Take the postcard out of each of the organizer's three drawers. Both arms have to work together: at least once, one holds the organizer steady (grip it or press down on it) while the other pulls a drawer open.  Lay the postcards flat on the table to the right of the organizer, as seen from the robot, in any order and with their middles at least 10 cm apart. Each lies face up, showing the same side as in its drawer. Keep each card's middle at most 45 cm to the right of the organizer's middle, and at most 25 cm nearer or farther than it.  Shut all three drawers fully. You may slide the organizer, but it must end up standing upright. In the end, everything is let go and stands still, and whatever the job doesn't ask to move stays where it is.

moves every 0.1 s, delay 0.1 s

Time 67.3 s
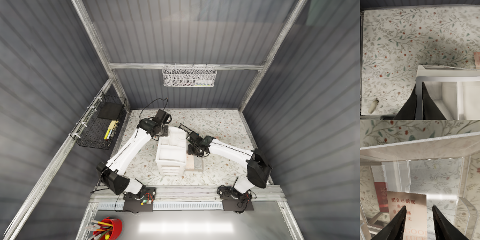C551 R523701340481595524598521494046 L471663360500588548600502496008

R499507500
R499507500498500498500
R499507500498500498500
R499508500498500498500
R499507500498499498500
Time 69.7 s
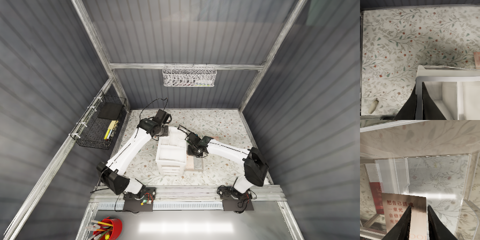C551 R522703340483596523598519495025 L471663360500588548600502496008

R497503501
R497502502
R496502502500501501500
R493500502500501506500
R490499502500501511500
R488496501500500517500
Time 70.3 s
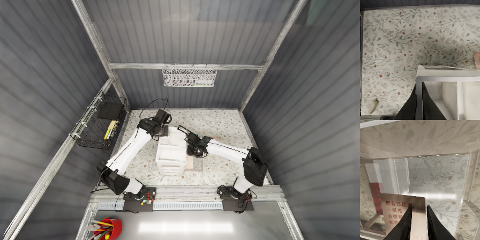C551 R521703340480595524597522494025 L471663360500588548600502496008

R488492501499499522500
R488489501497498524500
R487486500496497526500
R485482500497496527500
R484481501497496528500
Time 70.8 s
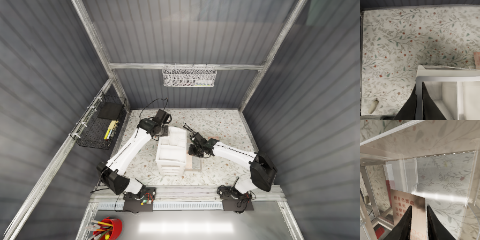C551 R520701340458588523589545493025 L471663360500588548600502496008

R485480500497495528491
R486479499498494528491
R486477498499495524495
R484473498500495520500
R482478499500496515500
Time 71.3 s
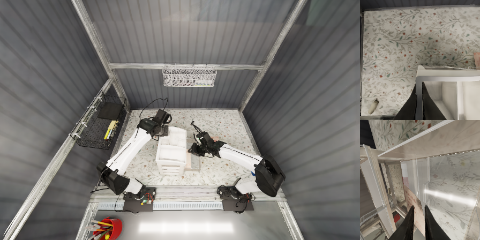C551 R517698340437575520575565493017 L471663360500587549600502496008

R481482500501497513500
R487489500501497510483
R493496501501498508483
R500492499501498506494
R513496497
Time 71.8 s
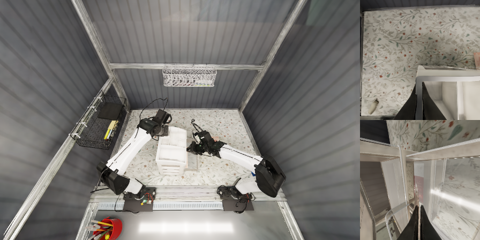C551 R512692341427565520566575499001 L471663361500587549600502496008

R527495495496500499500
R539493496496500500500
R543488495498499505500
R540483492499496509499
R534476490501494514499
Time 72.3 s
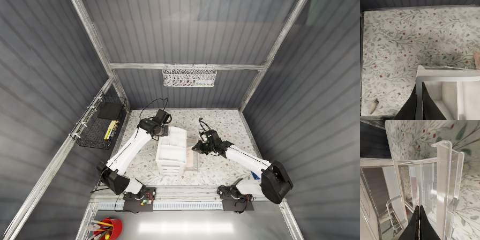C551 R526690342428565523565575491001 L471663361500587549600502496008

R530471490501493517499
R524470488502492518500
R519470488502492518499
R511474487502491516500
R507477488502492514500
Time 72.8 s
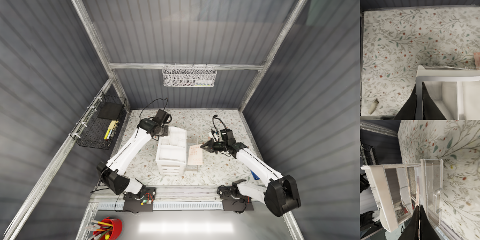C551 R538682342418552525552585491001 L471663361500587549600502496008

R502482489502492510500
R499486490502494508500
R498489492502495506500
R498490493502495505500
R499490495502496504500
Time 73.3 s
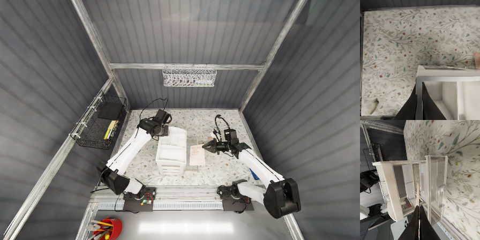C551 R538680341415548522547588492001 L471663361500587549600502496008

R499490495503496504500
R499491497503497504500
R499493498502498503500
R499496500
hold
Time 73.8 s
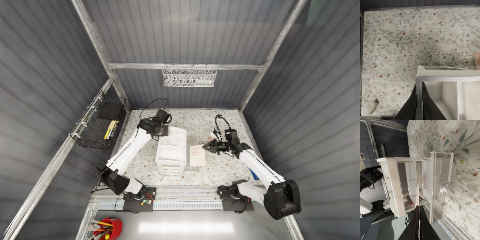C551 R538678339412544519544590495001 L471663361500587549600502496008

hold
hold
hold
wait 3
R502500509
R503501516
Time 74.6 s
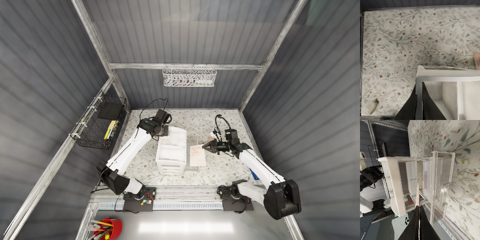C551 R538678339412544519544590495001 L471663361500587549600502496008

R504501530501499500500
R505499538502497501500
R504498538502496501500
R505499537502495501500
R504499534501495502500
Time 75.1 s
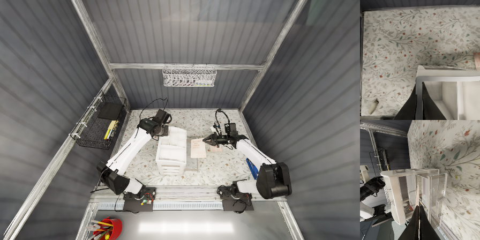C551 R541679355412544520544590496001 L471663361500587549600502496008

R505500537500495502500
R503501524499496502500
R503501524499496501500
R503501526498495502500
R505501536498495502500
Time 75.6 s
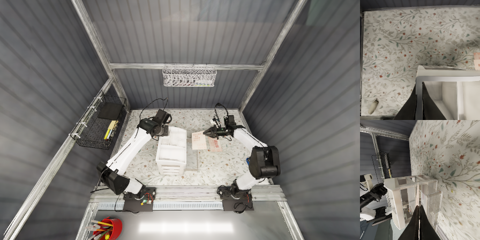C551 R543679370411542518543590500001 L471663361500587549600502496008

R504503526497496502500
R504505522496496501500
R503503524496496502500
R504502534497496502500
R504505524496497502500
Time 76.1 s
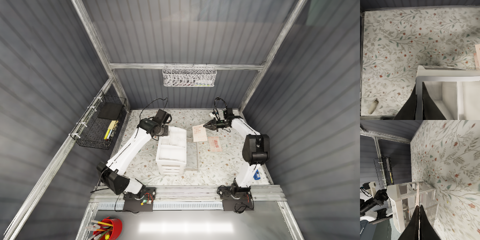C551 R546679387410541516542591504001 L471663361500587549600502496008

R504508522494497502500
R503508523494496502500
R503508529495496502500
R505520526494496502500
R505529520492497502500
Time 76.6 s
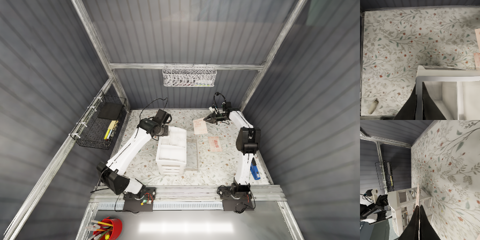C551 R548682402410541515542591507001 L471663361500587549600502496008

R502525509492497502500
R500532500492498502500
R499536495494498502500
R499539496495498502500
R499549496495499502500
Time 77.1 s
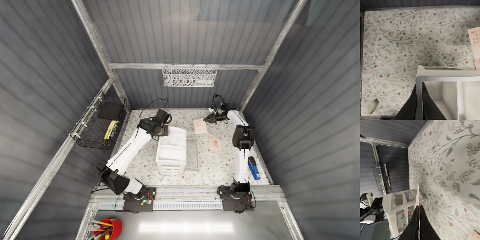C551 R550692405409541512541591505001 L471663361500587549600502496008

R500552495495499502500
R500548493496499502500
R500536496497499502500
R499529496
R499526495497500502500
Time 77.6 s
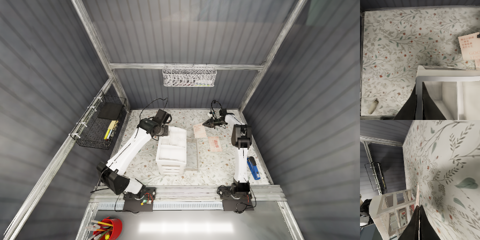C551 R550706405409541511541591504001 L471663361500587549600502496008

R499526493496500502500
R499525493495500502500
R499522494495500502500
R499519493495500502500
R499520492494500502500
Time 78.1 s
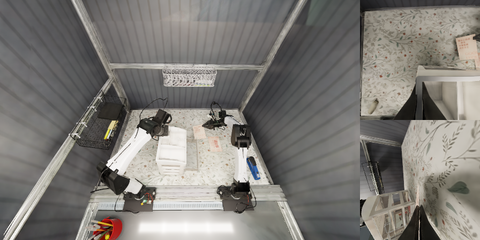C551 R550711405409540512541591507001 L471663361500587549600502496008

R499520492493500502500
R499521492493500502500
R499520491493500502500
R499517491493500502500
R498514491493499502500
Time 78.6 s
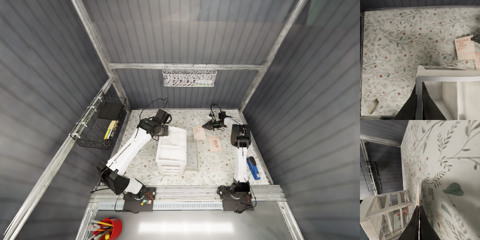C551 R550714405409540512541591507001 L471663361500587549600502496008

R499512492493500502500
R499512492493500502500
R499510492493500502500
R499510492493500502500
R499508493494500501500
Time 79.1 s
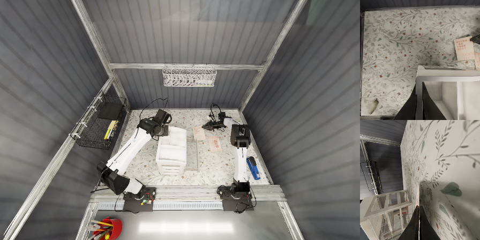C551 R550716404409540511540591505001 L471663361500587549600502496008

R499504495496500500500
R500502497
R500502498
R500502499
R500502499
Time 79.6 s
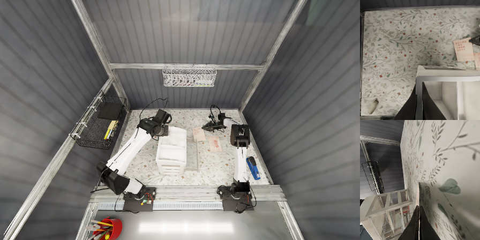C551 R550716403408538510539592503001 L471663361500587549600502496008

hold
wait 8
R500501500500500499526
R500501500500500499526
R500499501500500500518
R499495503
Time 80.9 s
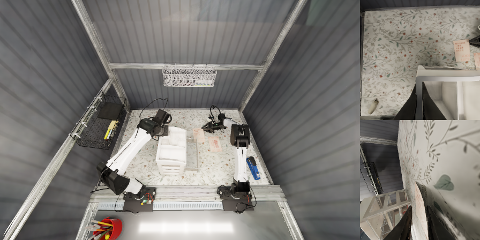C551 R550718402410542510542591500025 L471663361500587549600502496008

R499494503502499503500
R498494503502499503500
R506493503502499503500
R513493502503499503500
R524492500502499503500
R533493497
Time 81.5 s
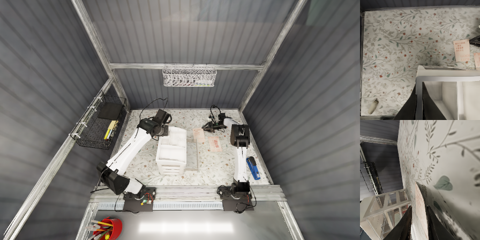C551 R553717403409541510542591501025 L471663361500587549600502496008

R528488490
R519485480
R504476464500498503500
R495464452501498503500
R491455452504498503500
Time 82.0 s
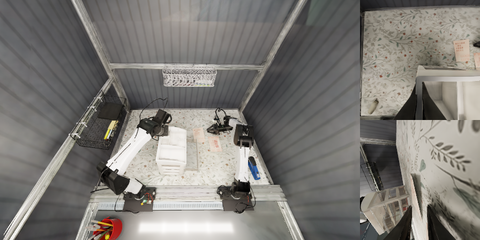C551 R561718393409541507541591494025 L471663361500587549600502496008

R490454461508499503500
R489464464508499504500
R490478473506499504500
R489482472504499504500
R488480470504499504500
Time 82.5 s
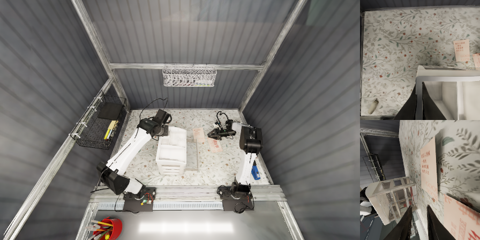C551 R558709378409540507540592496025 L471663361500587549600502496008

R487476461503499505500
R489475472504499504500
R489476473504499505500
R489479469503499505500
R488480463501499505500
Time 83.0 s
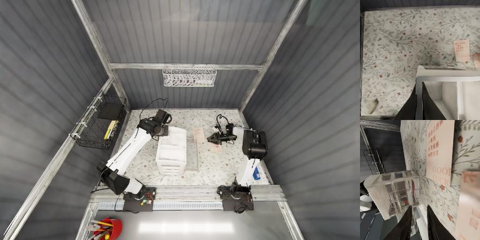C551 R555705364408538506538593496025 L471663361500587549600502496008

R483479462502499505500
R479478465503499505500
R471481474503499505500
R466484486503500504500
R462487498503501504500
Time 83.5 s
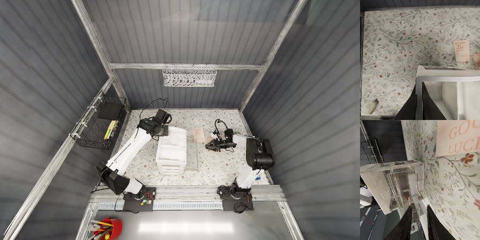C551 R546701349407536503536593495025 L471663361500587549600502496008

R461489504503502504500
R461489509503503503500
R462489511504503502500
R462488513505504501500
R462488513506504501500
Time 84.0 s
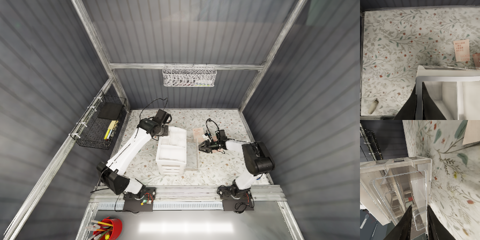C551 R530701348406535500534594493025 L471663361500587549600502496008

R463490512506504501500
R467491511506504502500
R473494510504504501500
R478495510504504501500
R482495510504504501500
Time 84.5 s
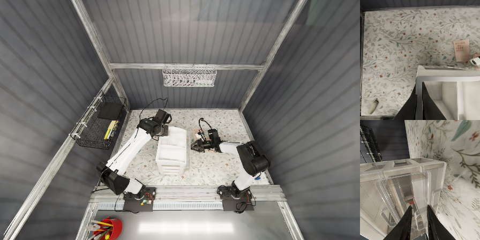C551 R518700349406535501535594494025 L471663361500587549600502496008

R484494510505504501500
R485492510506503502500
R486491510506503502500
R486491510506502502500
R486491509506502502500
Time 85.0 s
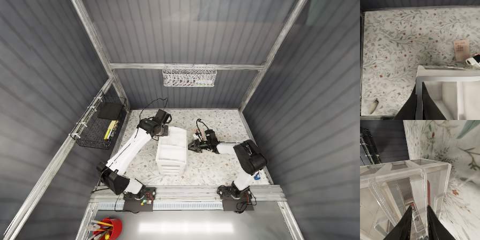C551 R514701349406535502535593492025 L471663361500587549600502496008

R487490509506502502500
R491490509506502502500
R493490509506502502500
R494490509506502502500
R495490509507501502500
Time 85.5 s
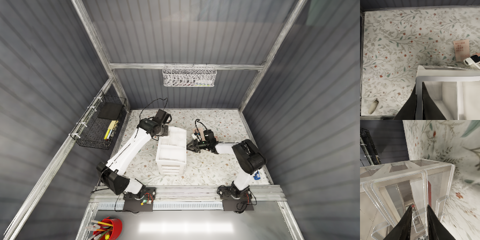C551 R512702350407536503535593491025 L471663361500587549600502496008

R495490509507501502500
R495490508506501502500
R497493505505501502500
R498496502
R500498501
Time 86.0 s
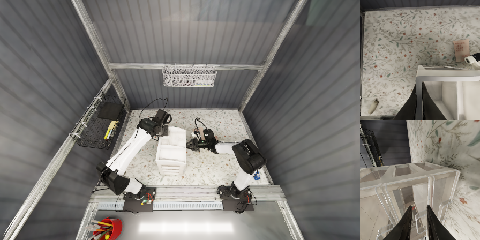C551 R511699352406534506533594497025 L471663361500587549600502496008

hold
hold
R501501498
R501501498
R501501498
R501501498
R501501498
R501501498
R501501498
R501501498
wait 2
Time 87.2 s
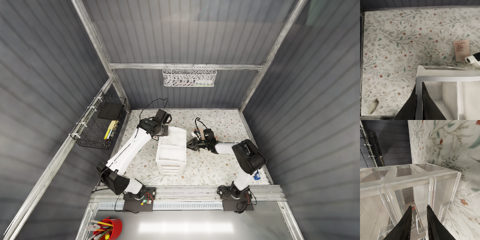C551 R511699352406533506533594497025 L471663361500587549600502496008

hold
R498499500
R496499500
R494499500
R493498500
R491498500
R490498500
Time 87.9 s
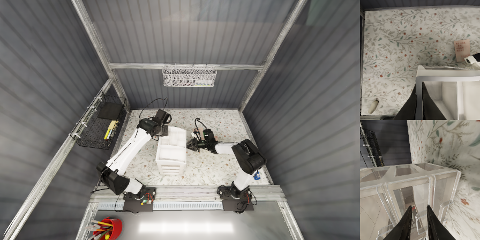C551 R510699352406534506534594496025 L470663360499587549600502497008

R491498500
R500500500500500500500
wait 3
R507501500
R514501499
R522503498501498501500
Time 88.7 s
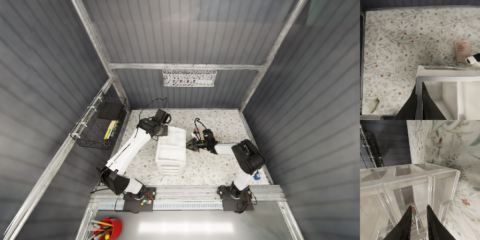C551 R510700351406534507534594495025 L470663360499587549600503497008

R528502497501497501500
R521507490502497501500
R513513481502496501500
R505522473501496501500
R501522473502497502500
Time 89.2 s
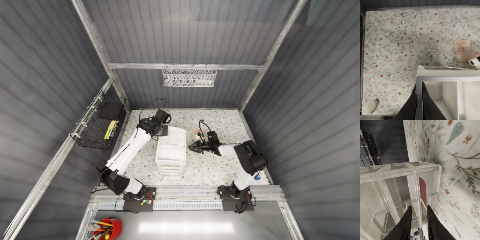C551 R519706347407536506535593493025 L470663361499587549600503497008

R497518479503497503500
R496517485503499502500
R497514490503500502500
R497512492
R498510495
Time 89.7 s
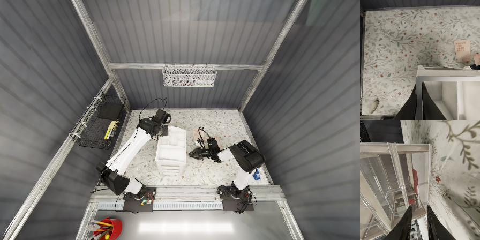C551 R518712338406534504534594496025 L470663361499587549600503497008

R496509498
R495508499
R495508498
R496508498
R495506500
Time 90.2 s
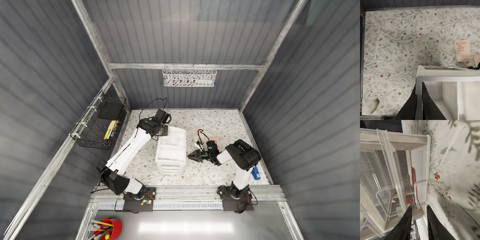C551 R516714336406533504532595498025 L470663361499587549600503497008

R493505502
R493504503
R495504503
R497504505
R498504505
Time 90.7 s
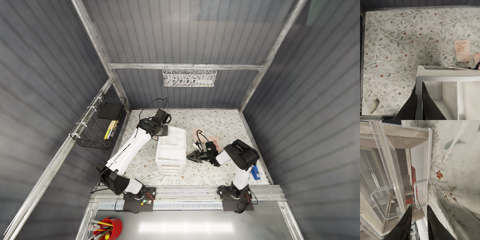C551 R515714335406533504533595498025 L470663361499587549600503497008

R499504505
R499504504
R499504504
R498503504
R498500504
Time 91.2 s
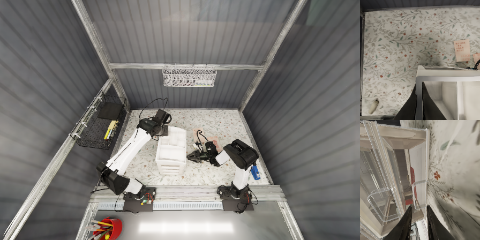C551 R515716336406534505533594497025 L470663361500587549600502496008

R499499503
hold
hold
R497500500
R495500499
R493500499
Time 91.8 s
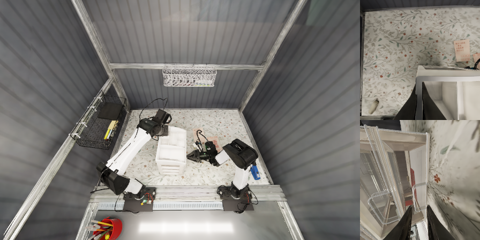C551 R514715337406533505533594497025 L470663361500587549600502496008

R492500499
R492499500
R492499501
R492499501
R492500501
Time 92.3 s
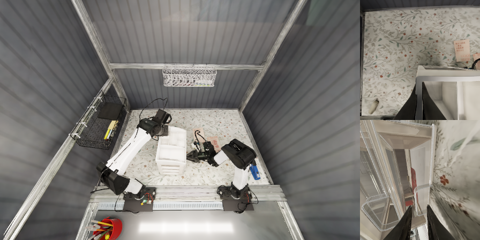C551 R510715336406533505533594498025 L470663361500587549600502496008

R492501501
R492500501
R493500501
R500500500
hold
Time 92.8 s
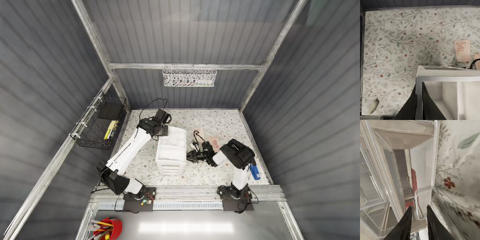C551 R509715336406533505533594496025 L470663361499587549600503497008

hold
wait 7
R500500500500500500474
R500500500500500500474
R501501499499499500490
R501504499
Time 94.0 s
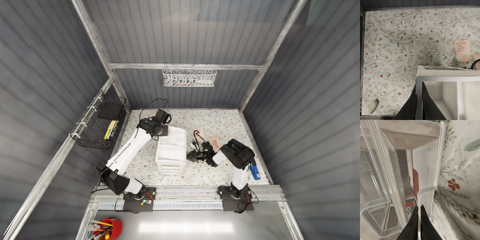C551 R508714336405532506532595499004 L470663361499587549600503497008

R501504499
R501504499
R510505499
R518506499
R532506497
R544505496
R539505496498500498496
R539504495498500498497
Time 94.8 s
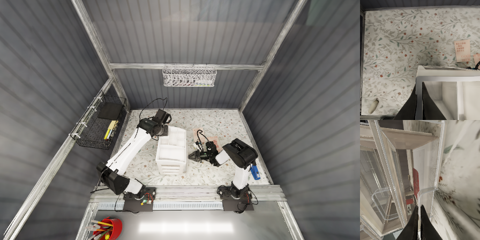C551 R518715336405531505531595499004 L470663361499587549600502497008

R541503495498500498497
R537503495498500498497
R537503495498500498497
R538503493497499498497 L498500497
R537504493497500498497 L498500497
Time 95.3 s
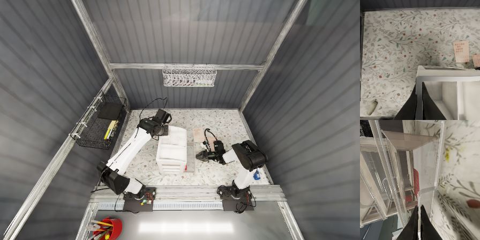C551 R532715337405531506531595499004 L471663361500587549600501497008

R533503493497499498497 L498500497
R525502493497499498497 L498500497
R519502493497499498497 L498500497
R512502493497500498497 L499500497
R507502493497500498497 L499500498
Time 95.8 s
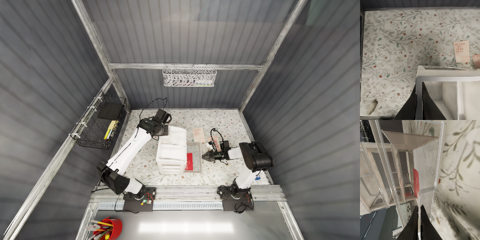C551 R541715337405531505531595499004 L470663361500587549600501498008

R504501493497500498517 L499500498
R503501495498500498517 L499499498
R503500496498500499513 L499499498
R502497498 L499499498
R502496499
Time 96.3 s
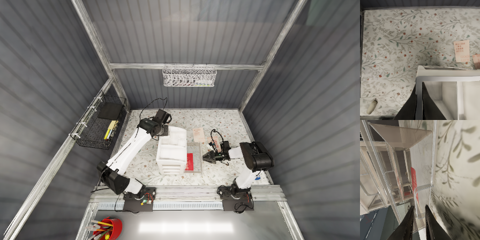C551 R541717335406534503533594496019 L471663361500587549600501498008

R501496501
R505494501502500498500
R509493501501500496500
R512489502501501491500
R513487502500501486500
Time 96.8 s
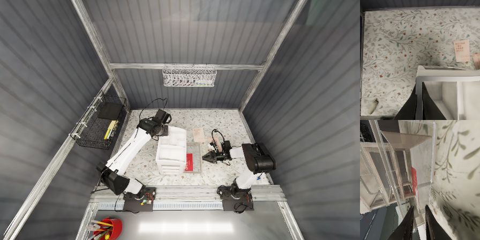C551 R544714336407536505536593498019 L470663361500587549600502497008

R507481499500502481500
R503477499499503477500
R497479499498505474500
R493483500496506472500
R491492501495509471507
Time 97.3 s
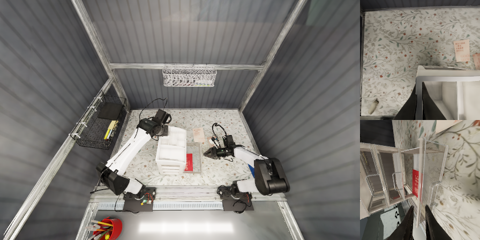C551 R543702337419558510558581506019 L470663361500587549600502497008

R490498504495511470507
R488504506497512470506
R487506510499513470500
R486508513501514471505
R486510514502514471500
